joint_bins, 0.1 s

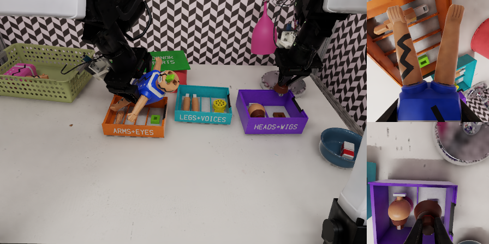R joints -5 110 94 -56 -3 -7, 435 -330 119, 29 2 -96, 6 -100 -1, 16. L joints -32 110 94 -51 7 -100, 380 48 126, 26 -31 -92, 87 -33 36, 60. Camera -157 -24 480, 76 -5 -65, -4 -100 3

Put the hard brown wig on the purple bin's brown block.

128 129 125 131 128 128 0 128 128 128 128 128 128 51
